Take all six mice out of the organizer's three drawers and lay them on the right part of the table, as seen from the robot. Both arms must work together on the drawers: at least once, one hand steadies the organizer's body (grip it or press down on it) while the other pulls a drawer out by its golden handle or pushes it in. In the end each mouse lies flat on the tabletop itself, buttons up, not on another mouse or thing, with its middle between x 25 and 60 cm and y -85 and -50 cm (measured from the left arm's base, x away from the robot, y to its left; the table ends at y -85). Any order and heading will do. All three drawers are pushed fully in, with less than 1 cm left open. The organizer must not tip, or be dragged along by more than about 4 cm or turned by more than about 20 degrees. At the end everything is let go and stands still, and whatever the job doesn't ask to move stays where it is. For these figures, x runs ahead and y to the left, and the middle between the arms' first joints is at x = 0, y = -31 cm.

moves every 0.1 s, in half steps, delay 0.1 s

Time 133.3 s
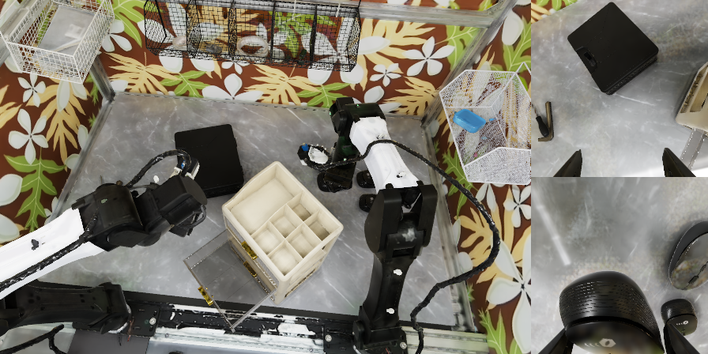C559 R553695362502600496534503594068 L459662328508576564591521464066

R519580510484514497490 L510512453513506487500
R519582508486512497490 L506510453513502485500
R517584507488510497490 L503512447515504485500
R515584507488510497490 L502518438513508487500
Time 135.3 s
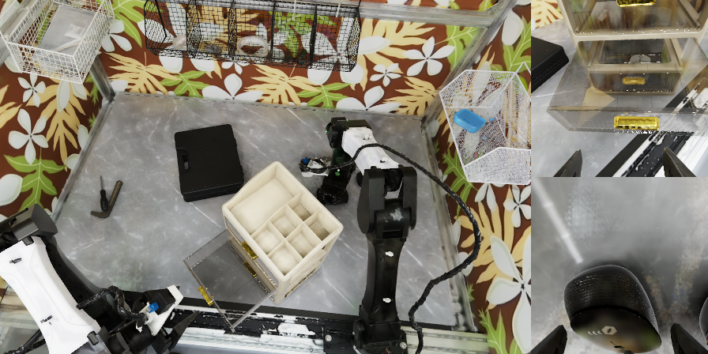C559 R557718365504599484543513589080 L464686283565544562568503427066

R496438498506498501500 L512506497509508487500
R496434502510498503500 L508506499509508491500
R494430505512498503500 L506502499509508493500
R494432505512496503500 L504500502512508495500
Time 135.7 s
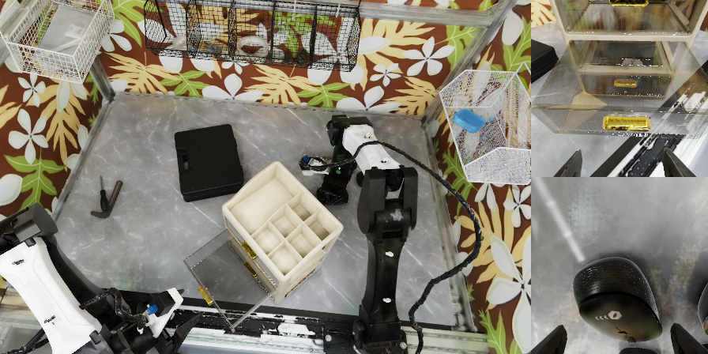C559 R557715364504598483543514589080 L466688282569540560567498425066

R494434505512496503500 L502502502512506497500
R495436507510496503500 L502502504512506497500
R492438505510496503500 L502502504512506497500
R492442505510496503500 L500502504512506499500
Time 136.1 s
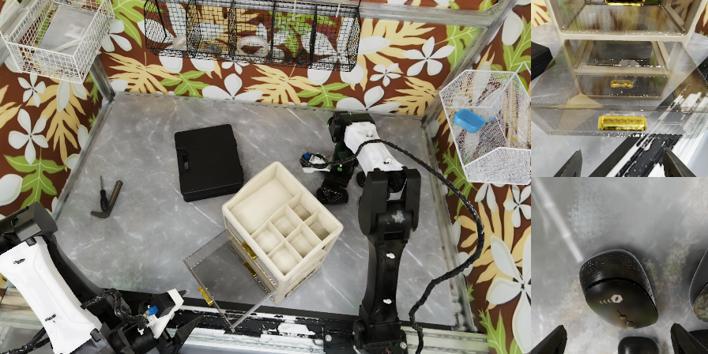C559 R557711365504599485543512589080 L466689282571539559565497424066

R494450501508496503500 L500498504512504499500
R494454499508496503500 L500498504512504499500
R494454503510496503500 L499498506512502501500
R494456503510496503500 L497498506512502501500
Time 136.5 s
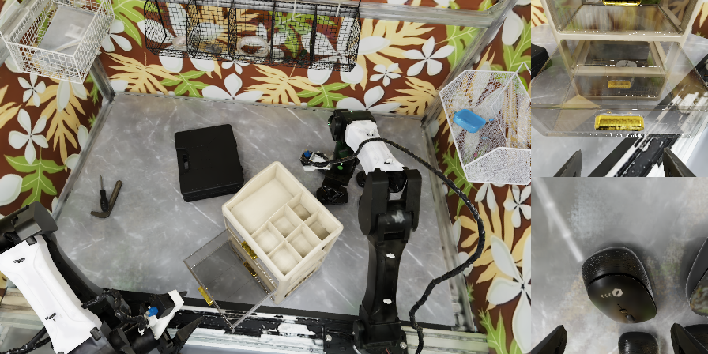C559 R557710364504599485543512589080 L467689281572538558564496423066

R494456503510496503500 L497496506512502501500
R494462503508496503500 L497498506510502501500
R494476503506496501500 L497498506508502503500
R496494502 L497500506506500503500
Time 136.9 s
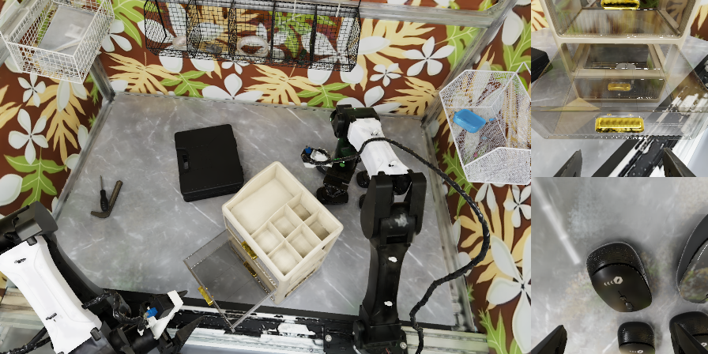C559 R556705365503599489542509590080 L467689282573536559563497423066

R498504498 L498500504
R500506498
R500506500
R500506500
